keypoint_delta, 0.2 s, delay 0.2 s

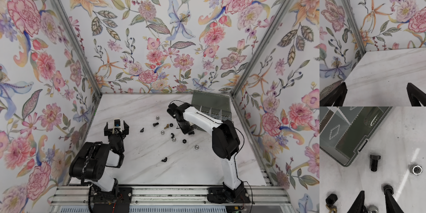R 176 801 477, 34 93 16, 37 3 -93, 32. L -272 747 488, -29 5 96, 94 23 27, 95. Camera 890, 0 77 64, 100 0 0

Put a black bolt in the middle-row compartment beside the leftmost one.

R503525505522491499510493504 L500500500
